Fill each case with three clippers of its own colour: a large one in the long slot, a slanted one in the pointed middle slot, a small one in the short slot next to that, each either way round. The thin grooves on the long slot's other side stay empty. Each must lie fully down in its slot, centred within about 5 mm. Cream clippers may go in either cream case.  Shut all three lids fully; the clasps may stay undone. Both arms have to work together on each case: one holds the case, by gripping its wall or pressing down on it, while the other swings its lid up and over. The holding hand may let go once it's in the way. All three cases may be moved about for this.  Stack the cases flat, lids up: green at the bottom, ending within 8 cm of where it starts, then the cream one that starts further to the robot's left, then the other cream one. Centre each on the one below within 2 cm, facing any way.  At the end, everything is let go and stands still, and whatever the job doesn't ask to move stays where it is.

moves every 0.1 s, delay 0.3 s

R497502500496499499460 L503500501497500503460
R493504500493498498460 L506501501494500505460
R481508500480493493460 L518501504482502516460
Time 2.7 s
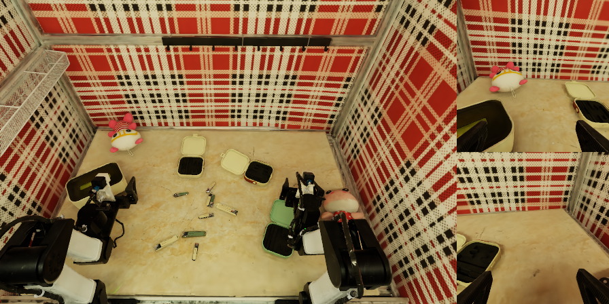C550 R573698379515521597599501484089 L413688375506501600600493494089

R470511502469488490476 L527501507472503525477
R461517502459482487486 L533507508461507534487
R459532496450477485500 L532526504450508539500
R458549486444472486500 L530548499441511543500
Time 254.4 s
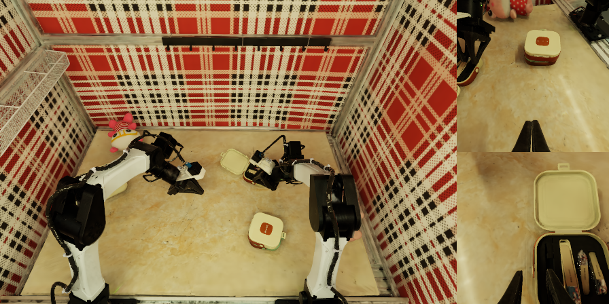C550 R533714394434569531545503589025 L484688362579557477473499404000

R503518501
R502520502
R503520502
R503518502
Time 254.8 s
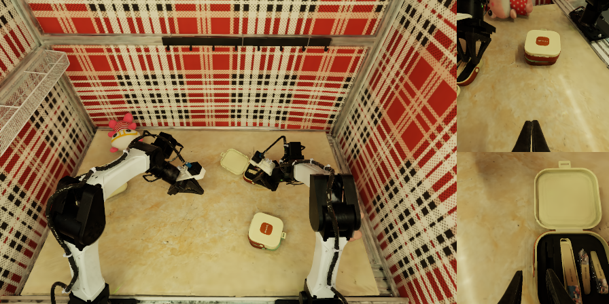C550 R534715394434569531545503589025 L484688362579557477473499404000

R502515502
R502512502
R502512502
R502512502
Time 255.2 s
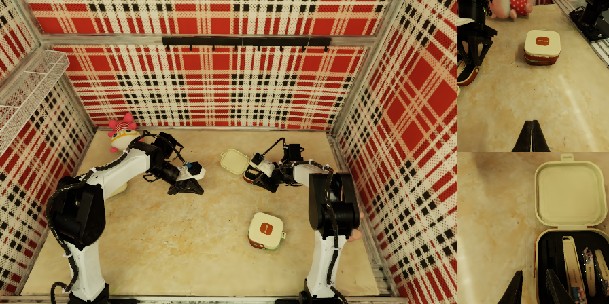C550 R534717393434569530545504589025 L484688362579557477473499404000

R502512502
R502510501
R502505501
hold
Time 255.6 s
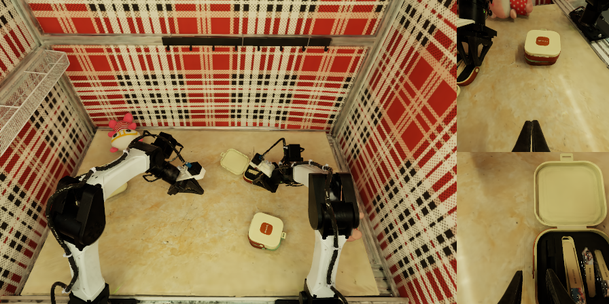C550 R534718394434569531545503589025 L484688362579557477473499404000

hold
hold
hold
hold
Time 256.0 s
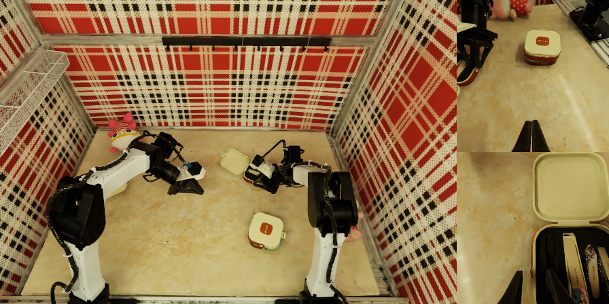C550 R534721394434569530545503589025 L484688362579557477473499404000

R500500500500500501476 L504506499
R499500500500500501476 L508511498
R499500500500500501492 L519526495
L529537492
R500498500 L529535494
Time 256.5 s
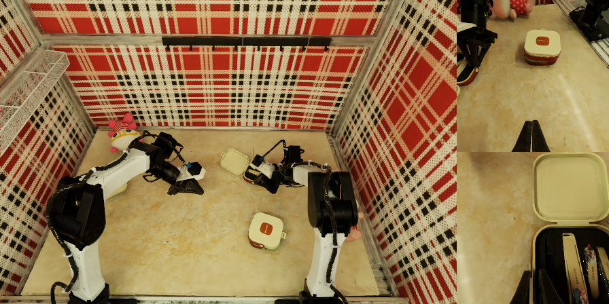C550 R534720394434569530545503589005 L485689362579557477473499404000

R499496500 L523527500
R499480500 L513511507502498498500
R500465499 L506502509503498498500
R500447490 L503500507
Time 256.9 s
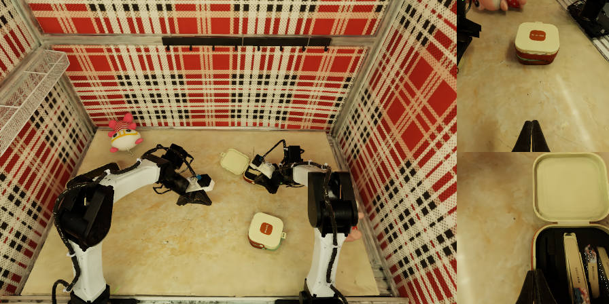C550 R534720394434569530545503589002 L492699357577558474471495404000

R500431481501498500499 L502501504
R501430468504497501499 L501501503
R501439457506495501499 L501501502
R502460446505494501499 L500502501
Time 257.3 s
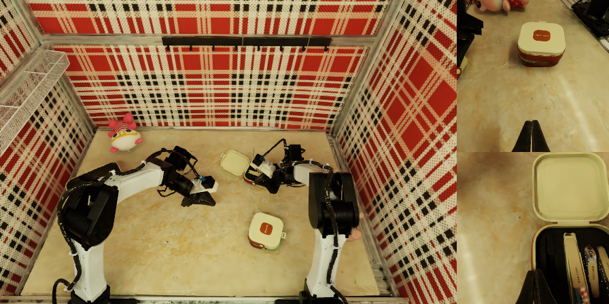C550 R535717391434570527545508589002 L494701358579557476472498404000

R500479438502493501499
R499487438502492501499
R499486440504491502499
R499482442506491503499
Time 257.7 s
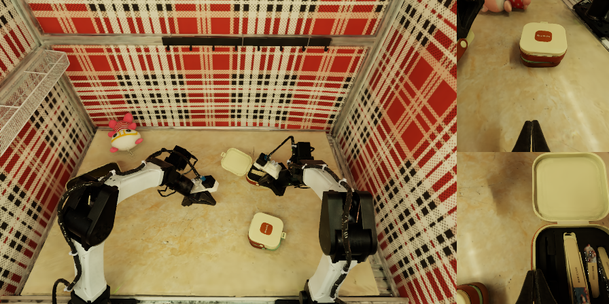C550 R536703378434570527543505590002 L494701359579557476472499404000

R498481443506491503499
R497482442505491504499
R497485440504491504499
R497489440503491504499
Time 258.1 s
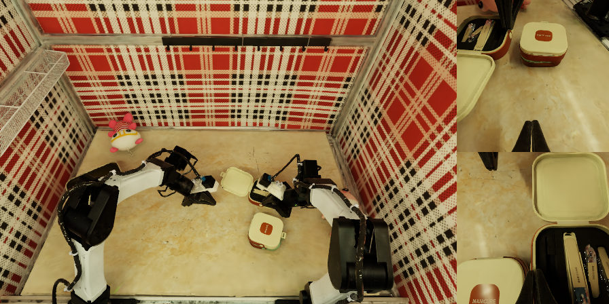C550 R537703358434572522538506592002 L494701359579557476472499404000

R497492439503491504499
R496497451502492504499
R495500462502493504499
R494499478502494504499
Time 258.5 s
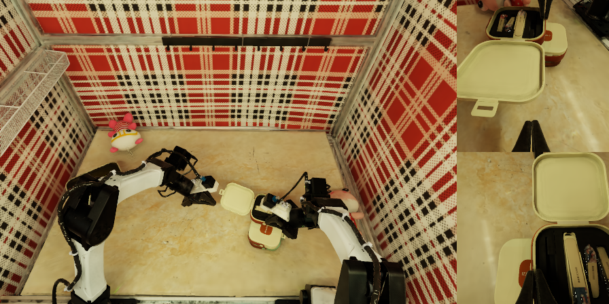C550 R538702340432571520532504595002 L494701359579557476472498404000

R494497488502496504499
R494493495503497504499
R495491497503498504499
R495490498503498504499
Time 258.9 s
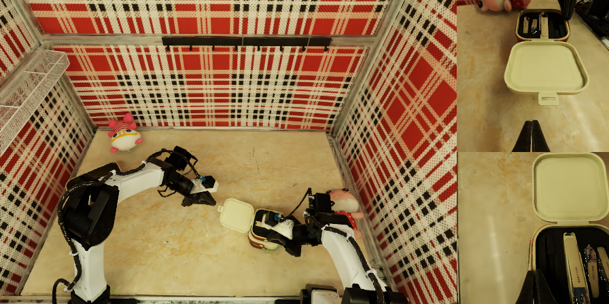C550 R538705329432571516528504596002 L494701359579557476472498404000

R495490498503498504499
R494490498503498504499
R495491499503499503499
R497494499502499503499
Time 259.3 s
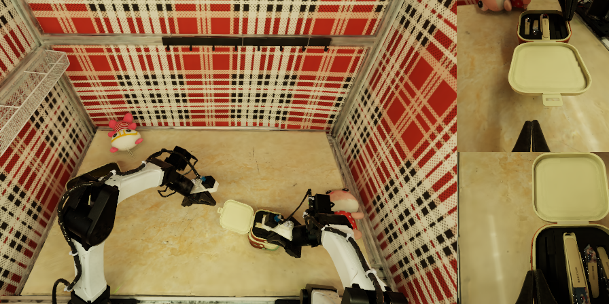C550 R538705328431571516527504596002 L494701359579557476472498404000

R498497499
hold
hold
hold
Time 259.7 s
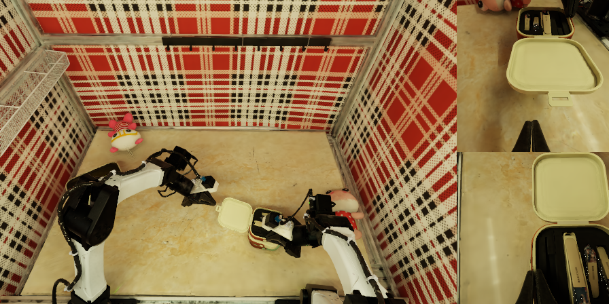C550 R537702328429568518525501597002 L494701359579557476472498404000

hold
L502500499
L504500499
L512501496500499500500
L519501495
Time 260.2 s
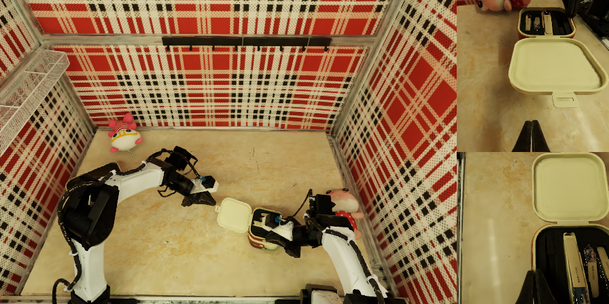C550 R536702328428568517525502597002 L494701359579557476472498404000

L522501494
L523499495501498499500
L516496498
L510494501
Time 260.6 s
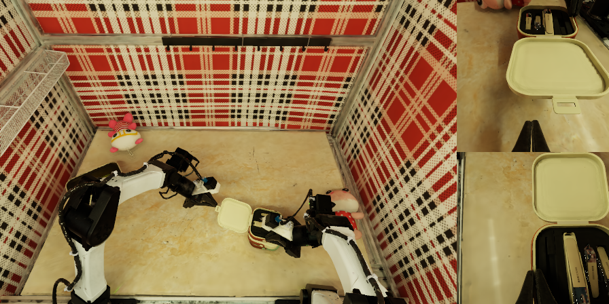C550 R536702328428568517525502597002 L496702358579557476473497404000

R500502500 L509482503
R500503500 L511474502
R500506500 L516464500503500499500
R500509499 L521455499504500499500
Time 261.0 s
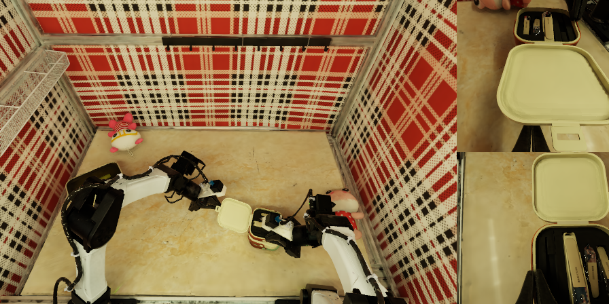C550 R536702328428568517525502597002 L500704356578558477475496403000

R500511499 L524451498504500500500
R500511500 L526451495504500500500
R500510501 L528454494504500501500
R500510501 L528459494504500501500
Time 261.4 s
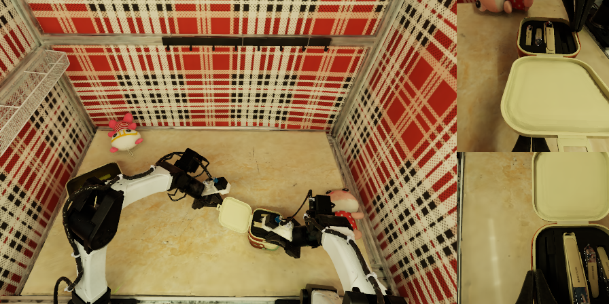C550 R537704328428568517525503597002 L504699356578559477475495403000

R500508500 L529464493503499502500
R500506500 L530469493503499503500
R500505499 L531479493502499503500
R500505498 L533487494501498503500
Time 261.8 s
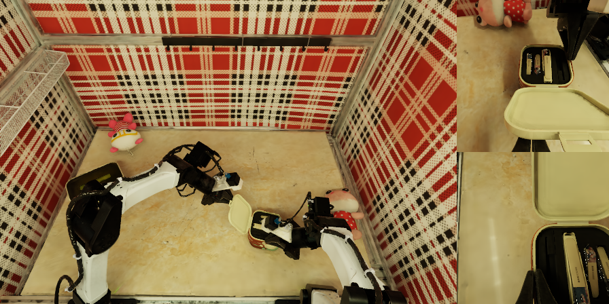C550 R537706328428568517525503597002 L512690354576561477474497404000

R500505498 L526495495500498503500
R500505498 L520497497500498503500
R500505498 L513494500
R501505498 L508491502
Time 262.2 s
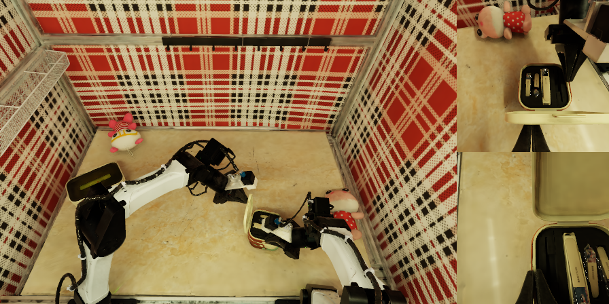C550 R536706328428567517525502597002 L522684351574563478473498404000

R505499497498500498514 L508490502
R509493495498500498511 L509491501
R513484493498500498508 L518493499
R514474491 L525496496
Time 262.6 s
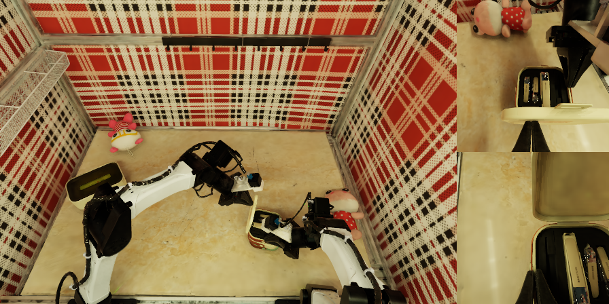C550 R536706329427566518525501597003 L524686350572566479475496403000

R503473484 L533503494
R491478473 L537507494503500498500
R483484465497499499500 L536509497503499497500
R481488463495500499500 L534507500504499497500
